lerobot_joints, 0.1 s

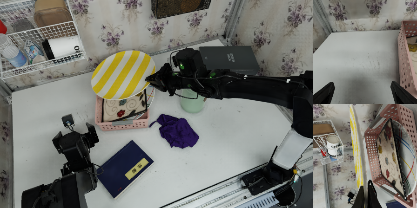R joints 30 102 72 2 -12 82, 422 6 206, 64 64 -43, -27 -34 -90, 4. L joints -2 90 22 45 -5 2, 389 316 89, 93 9 -37, 7 -100 -6, 88. Camera -50 161 779, 53 -20 -83, -36 -93 0
{"right_j1.pos": 30.3, "right_j2.pos": 102.0, "right_j3.pos": 72.5, "right_j4.pos": 1.9, "right_j5.pos": -11.9, "right_j6.pos": 82.3, "right_grip.pos": 5, "left_j1.pos": -1.7, "left_j2.pos": 90.2, "left_j3.pos": 22.3, "left_j4.pos": 45.1, "left_j5.pos": -5.1, "left_j6.pos": 1.5, "left_grip.pos": 100}

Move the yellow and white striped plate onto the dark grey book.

{"right_j1.pos": 30.3, "right_j2.pos": 101.3, "right_j3.pos": 72.2, "right_j4.pos": 5.2, "right_j5.pos": -12.1, "right_j6.pos": 82.5, "right_grip.pos": 0, "left_j1.pos": -1.7, "left_j2.pos": 90.2, "left_j3.pos": 22.3, "left_j4.pos": 45.1, "left_j5.pos": -5.1, "left_j6.pos": 1.5, "left_grip.pos": 100}
